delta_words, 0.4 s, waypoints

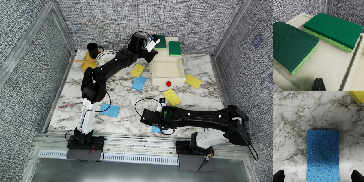R 121 803 324, 3 89 45, 99 4 -13, 91. L 120 662 703, 76 42 49, 53 2 -85, 0. Camera 900, 0 84 54, 100 0 0

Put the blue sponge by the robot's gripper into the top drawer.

R right 4 down 11 near 12 tipnear 3 tipright 2 open 1 L left 2 down 14 near 2 tipnear 2 tipleft 2
